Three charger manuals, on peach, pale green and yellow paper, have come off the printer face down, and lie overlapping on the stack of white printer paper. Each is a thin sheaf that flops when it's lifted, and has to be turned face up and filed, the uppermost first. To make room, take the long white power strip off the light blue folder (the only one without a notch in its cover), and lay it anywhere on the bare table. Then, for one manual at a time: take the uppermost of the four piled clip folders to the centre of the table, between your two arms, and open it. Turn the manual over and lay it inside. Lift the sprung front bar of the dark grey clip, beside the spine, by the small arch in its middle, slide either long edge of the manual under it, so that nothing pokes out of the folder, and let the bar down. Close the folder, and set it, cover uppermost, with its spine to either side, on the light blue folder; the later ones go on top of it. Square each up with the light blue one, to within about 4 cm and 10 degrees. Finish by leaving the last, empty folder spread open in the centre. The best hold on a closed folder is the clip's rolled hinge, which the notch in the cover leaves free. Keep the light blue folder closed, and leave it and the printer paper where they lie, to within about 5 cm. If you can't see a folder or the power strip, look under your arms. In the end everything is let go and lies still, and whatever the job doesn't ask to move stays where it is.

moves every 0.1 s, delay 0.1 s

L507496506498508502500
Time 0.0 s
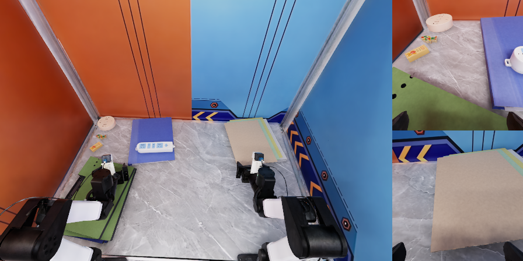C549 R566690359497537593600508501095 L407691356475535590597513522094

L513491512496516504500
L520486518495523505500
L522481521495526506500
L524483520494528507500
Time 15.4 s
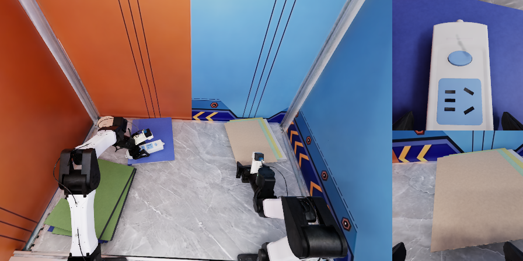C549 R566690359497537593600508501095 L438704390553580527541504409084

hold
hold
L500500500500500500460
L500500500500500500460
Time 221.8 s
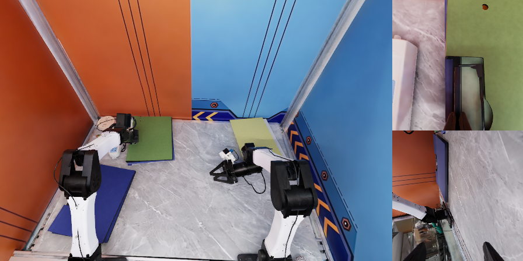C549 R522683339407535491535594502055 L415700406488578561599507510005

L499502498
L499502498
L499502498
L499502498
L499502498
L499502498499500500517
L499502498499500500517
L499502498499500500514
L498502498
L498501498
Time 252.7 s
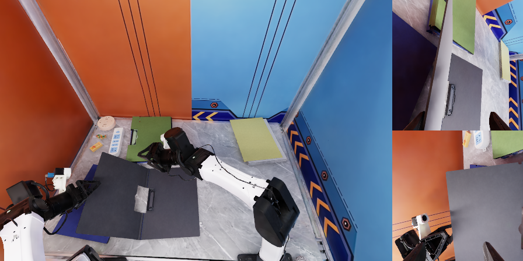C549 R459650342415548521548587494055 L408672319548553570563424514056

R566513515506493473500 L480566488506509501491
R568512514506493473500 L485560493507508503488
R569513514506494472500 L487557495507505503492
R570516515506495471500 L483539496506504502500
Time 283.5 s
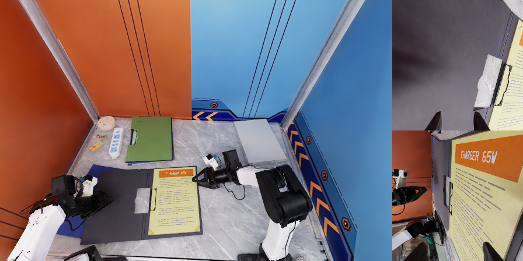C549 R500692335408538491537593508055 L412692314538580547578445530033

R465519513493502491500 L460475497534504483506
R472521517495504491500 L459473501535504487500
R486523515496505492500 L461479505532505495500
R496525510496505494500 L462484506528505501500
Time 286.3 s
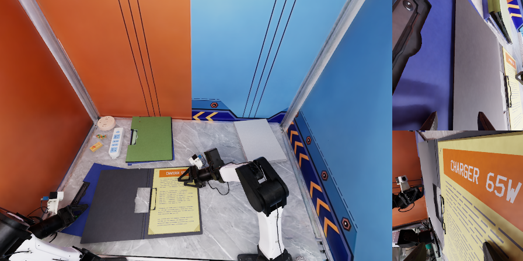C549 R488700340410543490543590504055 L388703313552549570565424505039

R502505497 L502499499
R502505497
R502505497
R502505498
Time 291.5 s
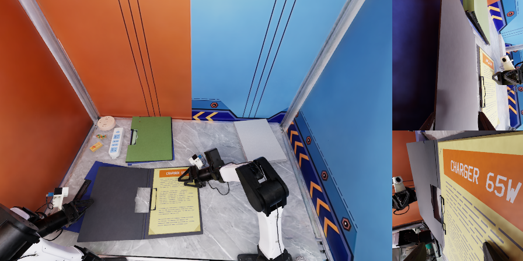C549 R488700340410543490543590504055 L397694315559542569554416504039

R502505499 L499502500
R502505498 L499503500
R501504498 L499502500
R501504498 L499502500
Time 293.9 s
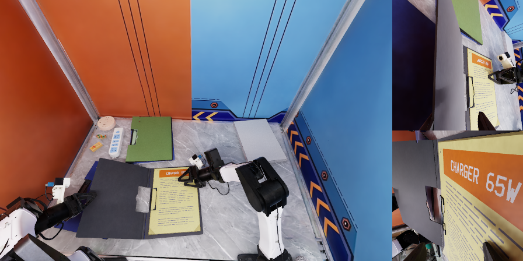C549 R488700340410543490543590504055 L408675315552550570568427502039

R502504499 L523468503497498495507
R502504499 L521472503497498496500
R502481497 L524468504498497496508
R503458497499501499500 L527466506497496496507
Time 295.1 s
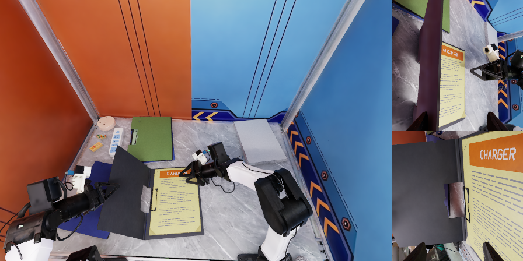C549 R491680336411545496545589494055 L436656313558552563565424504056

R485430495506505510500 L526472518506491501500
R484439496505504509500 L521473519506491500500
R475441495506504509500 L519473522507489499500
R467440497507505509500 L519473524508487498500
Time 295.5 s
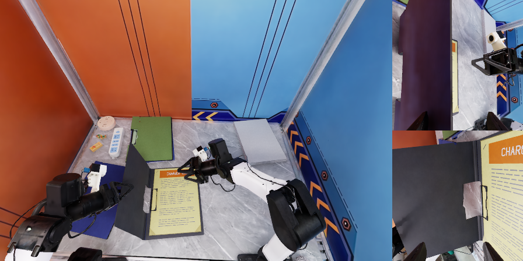C549 R488671335410544500543589489055 L446654313557555562566425505056

R465437498509505509500 L524475522508490498500
R459433500511505510500 L524476522508490497500
R457432502512506511500 L522476524509489497500
R454433502511507511500 L525476524509490496500
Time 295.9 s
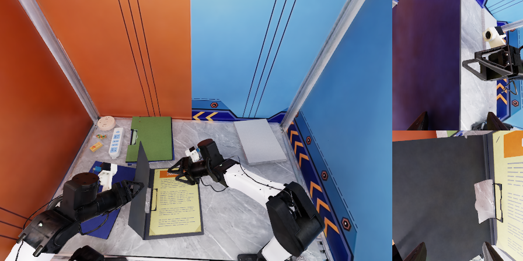C549 R478666333411545504544589487055 L456654314555557561568427506056

R463440502510505511500 L520475521510491495500
R476450505508504511500 L525477521510491494500
R488460507507503510500 L532478521510492494500
R492465506506501509500 L532479519509494494500
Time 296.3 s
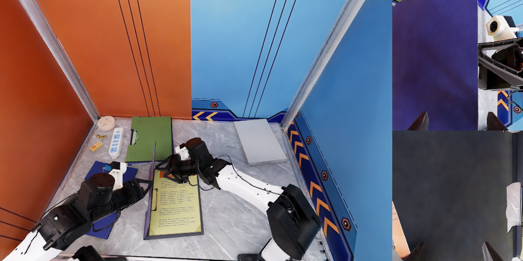C549 R470660332411544510543590487055 L465655315554556563569428506056

R493464505507500509500 L520479519508493494500
R493463504507499509500 L508473518509492493500
R505469503508496510500 L490470513509494493500
R519479504507494510500 L476470510508495493500
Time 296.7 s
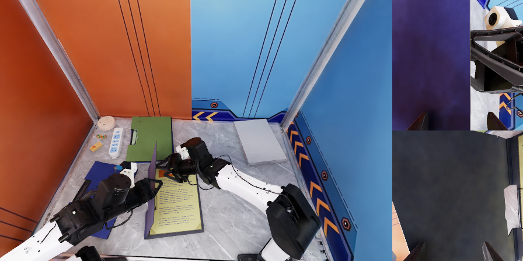C549 R470659333411543512542590487055 L469657317551558564570429508056

R531491501506492508500 L466470506508497494500
R539504500505491506500 L468481503506500499495
R538508496506489505500 L476493500504503504495
R533508493506488506500 L483501500502504507500
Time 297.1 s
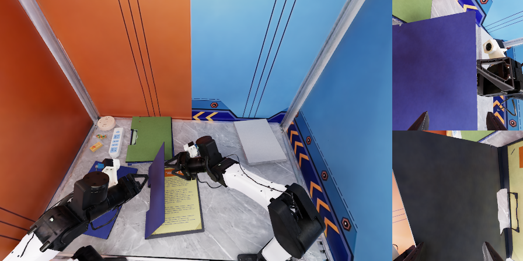C549 R480664337409541509540591488055 L456651319548552570567426509052

R530511492507487506500 L489509503501504511492
R528515491506487506500 L493513505502503513495
R526520492506487505500 L495515507503503515495
R523528492504487505500 L495520509503501516491
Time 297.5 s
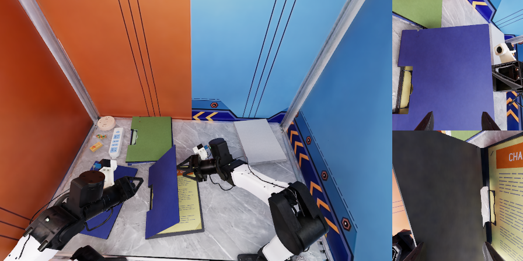C549 R490670337408539504539592493055 L453656318545559568575434508046

R522534492503488504500 L493522511503500518495
R521537490502488504500 L494522511504499518495
R517537490503489504500 L493523512504498519490
R514536491503489505500 L494524513505498519495
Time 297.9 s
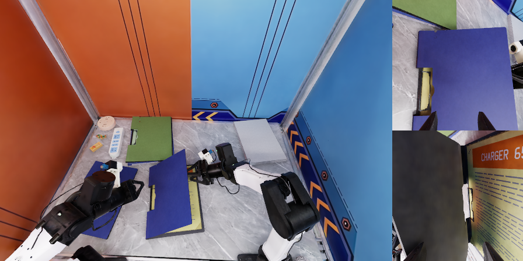C549 R497684338408539498539592495055 L451665319534567565586449507034

R511533490503490505500 L494520514505498518495
R508531492503492505500 L497523515506498519490
R505530492504494505500 L499527514506498520495
R503519493504495506500 L500520513507498515495
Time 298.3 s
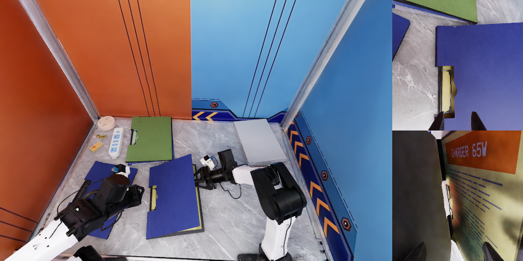C549 R500697337409540493540592497055 L450677319521575563595469506024

R502508494503496506500 L501520512507497515500
R502498496503497505500 L503521512508497515500
R503498495502498503500 L506520512507497513500
R510496495501498503500 L506526510506496513500
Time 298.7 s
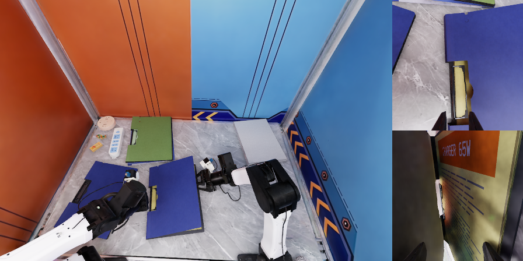C549 R500700337408538492538593501055 L451688318508579561599488504022

R516493496500498503500 L508526509507495512500
R520491496499498503500 L511527507507496512500
R524488496498498502500 L507516508507495507500
R526484497 L503501511508495502500
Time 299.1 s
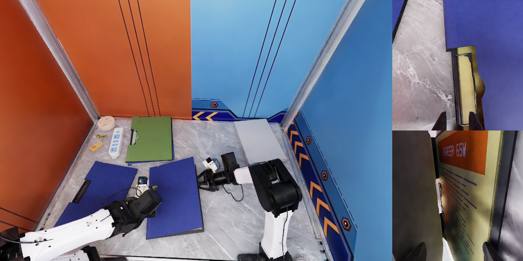C549 R505700337408538493538592500055 L453700317496581559600503502022

R522473496500497503500 L502491513509495498500
R517464495501497504500 L502491511508496498500
R511460492501496505500 L502492510507496498500
R506464492501497506500 L501493509507496499500
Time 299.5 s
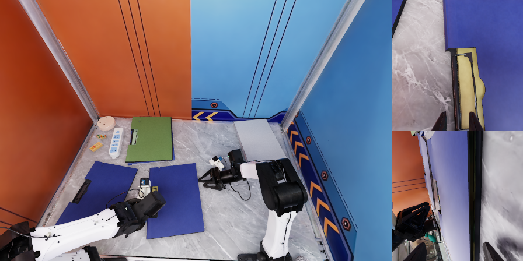C549 R512697338409540493540592499055 L453699318495579561600503505022

R505468493501497506500 L501494508505497499500
R506471493500498505500 L501496505503498499500
R506471495500498505500 L501498503
R505469497501499506500
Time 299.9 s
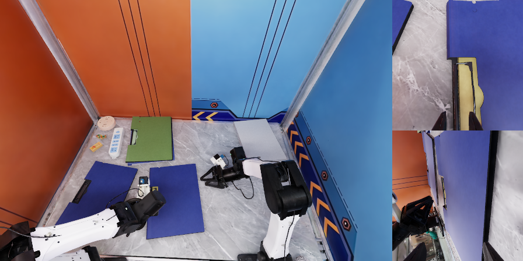C549 R514693338409540491540592500055 L453698320494576565600501508022

R504470497502499506500
R504471496501499506500
R504471496501499506500
R503471497502499506500
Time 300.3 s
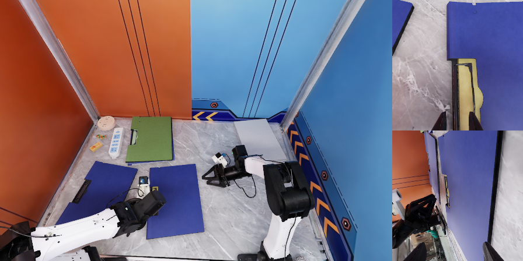C549 R515690338409540491540592500055 L453698320494576565600501508022

R502474497502499506500
R500476497502499506500
R500478497502499506500
R500479497502499506500
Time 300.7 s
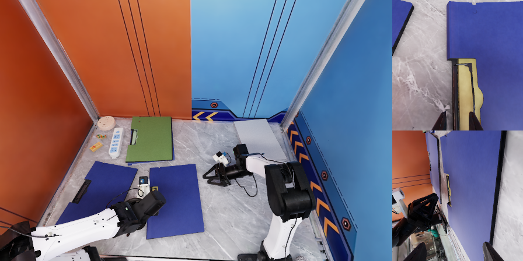C549 R515689338409540491540591500055 L454697320494576565600501508022

R500479498502499506500
R500479498502499506500
R500481499502500505500
R499487498501500504500
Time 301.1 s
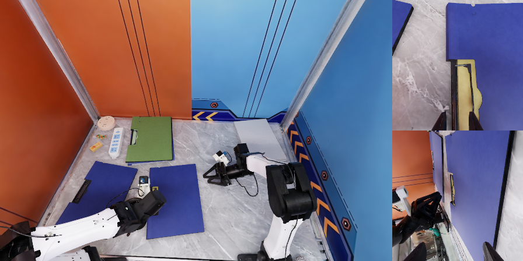C549 R516685337408537491537593502055 L454697320494576565600501508022

R499495498
hold
R500504499
R500504499
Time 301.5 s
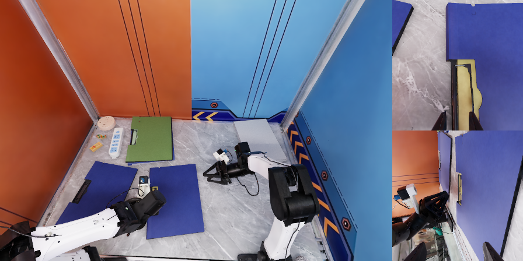C549 R515682337407535491535594503055 L454697320494576565600501508022

R501504499
R501504499
R501504499
R500504499
R500504499
R500504499
R501504499
R500503500
R500503500
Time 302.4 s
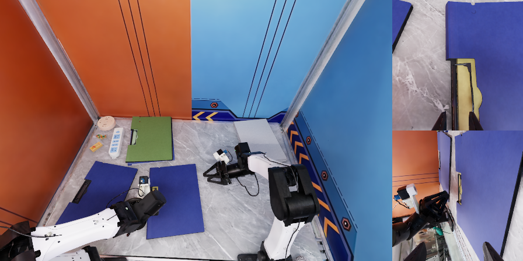C549 R515683337407535491535594502055 L454697320494576565600501507022

R500503500
R500503500
R500502501
hold
hold
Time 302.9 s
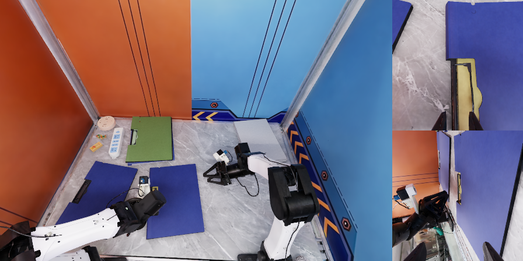C549 R515683337407535491535594502055 L454697320495576565600501507022

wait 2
L499509504501498500500
L498515507501497500500
L498519510501496500500
L496517510501495499500
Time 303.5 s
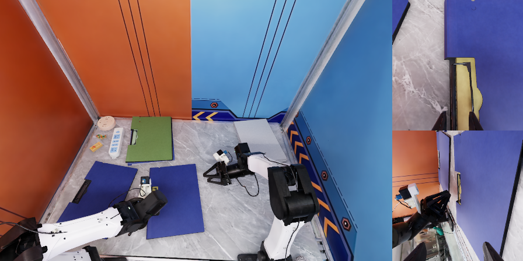C549 R515683337407535491535594502055 L454701321493577564600502508022

L496512507502496499500
L496511504502497499500
L496511501
L495513500
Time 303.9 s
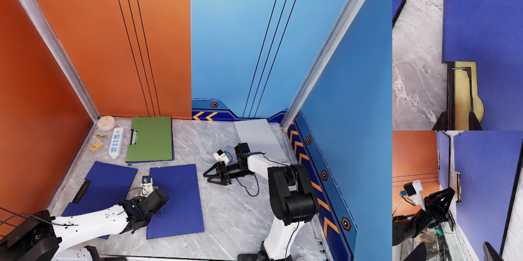C549 R515683337407535491535594502055 L455704323492576564600502510022

L495512500
L495512500
L495512500
L494510500
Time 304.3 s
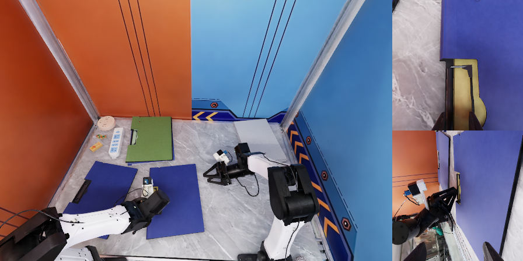C549 R515684337407535491535594502055 L455706323492576564599501510022

L494509499
L493509497
L492509496
L491509496
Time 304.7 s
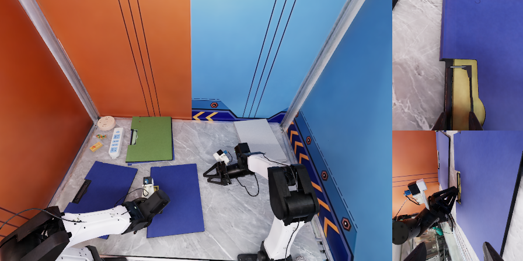C549 R515683337407535491535594502055 L455706324493575566599500510022

L491509496
L492508495
L492508494497499502500
L492508494497500503500
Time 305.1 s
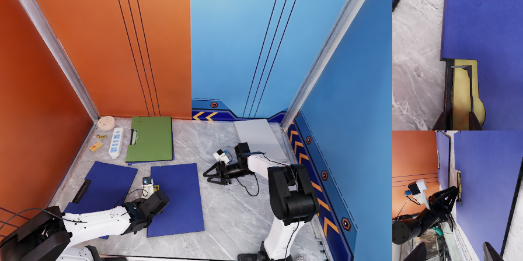C549 R515683337407535491535594502055 L456706324494574567599498511022

L492508494496500503500
L496502496496500503500
L500497499496500503500
L500496499496500503500
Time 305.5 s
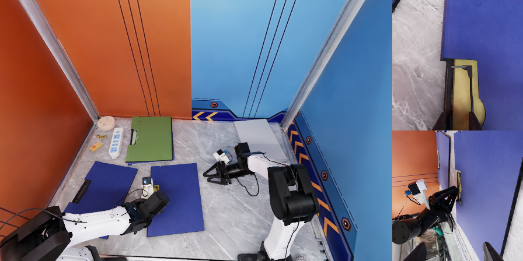C549 R515683337407535491535594502055 L455706325493574567599499512022

L500497499497500502500
L500487497
L501477496
L498471492
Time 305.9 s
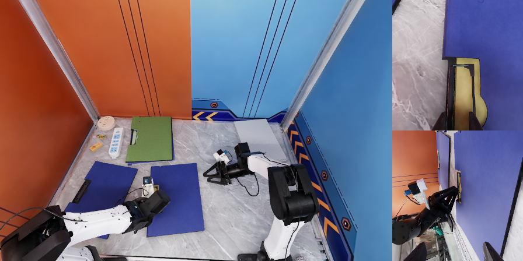C549 R515683337407535491535594502055 L454706323490576564599503512022

L497468490
L498475492
L500484495
L503490498
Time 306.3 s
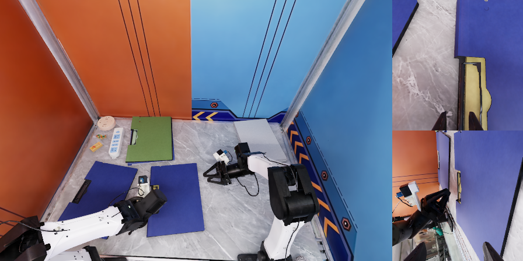C549 R515683337407535491535594502055 L452700321490576564599502513022

L505491501
L506490502
L507489503502501498500
L506490503502501498500
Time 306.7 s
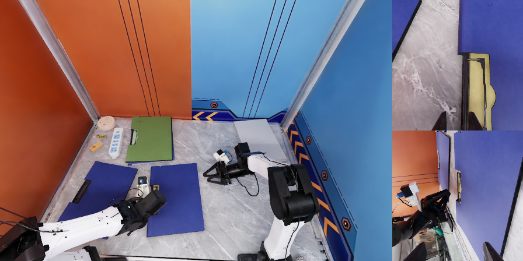C549 R515683337407535491535594502055 L452700320489577563599503513022

L505491503502500498500
L503494502
L501498501
hold
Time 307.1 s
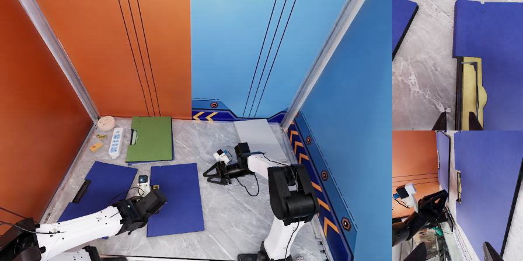C549 R515683337407535491535594502055 L453697321491576564599501512022

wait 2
L499504503
L500508505500501500500
L500512508
L501517508
L500520508499502501500
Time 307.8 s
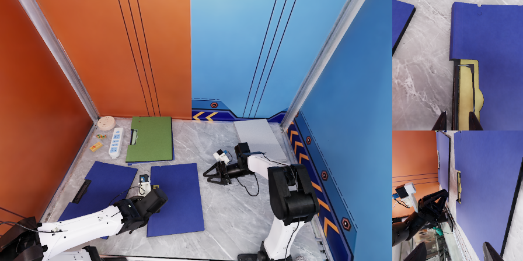C549 R515683337407535491535594502055 L454698323492575565599500512022

L499521507499503501500
L500516505
L499515503
L500515501
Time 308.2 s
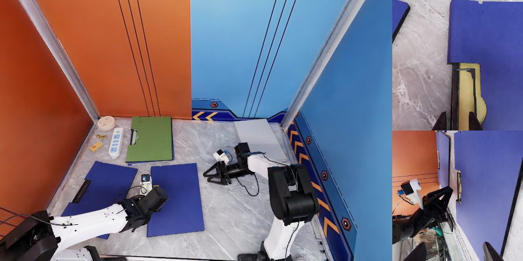C549 R515683337407535491535594502055 L454702325492575566599501511022

L498518499
L497519498
L497518498
L498517499
